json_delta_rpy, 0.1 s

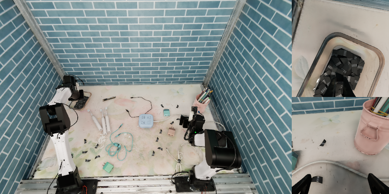R 377 -348 62, 88 -10 -47, -12 -99 -1, 92. L 568 422 60, 47 10 -88, 20 -98 -1, 13. Camera -133 -47 881, 65 -2 -76, -3 -100 0

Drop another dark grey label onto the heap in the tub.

{"left": {"position": {"x": 1.0, "y": -0.4, "z": 1.6}, "rotation": {"roll": -0.2, "pitch": -0.2, "yaw": -0.2}, "grip": 0.00}}
